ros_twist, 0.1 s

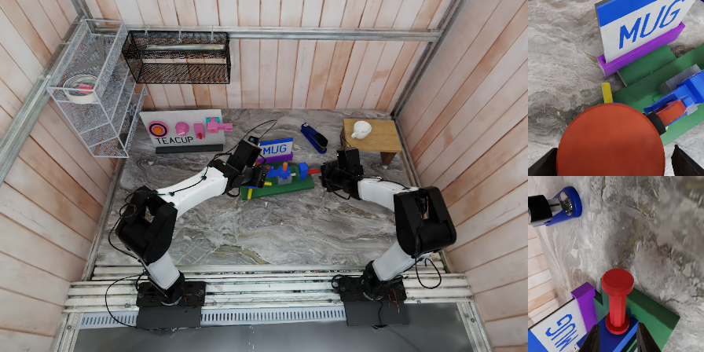R 391 -190 71, 63 30 -71, -71 -13 -69, 30. L 366 64 124, 59 -23 -78, -35 -94 1, 86. Camera -180 50 950, 54 -3 -84, -3 -100 2

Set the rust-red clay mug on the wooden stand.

right_twist: {linear: {x: 0.000, y: 0.000, z: 0.000}, angular: {x: 0.00, y: 0.00, z: 0.00}}
right_gripper: {position: 0.031}
left_twist: {linear: {x: 0.003, y: 0.001, z: -0.006}, angular: {x: 0.00, y: 0.00, z: 0.00}}
left_gripper: {position: 0.085}
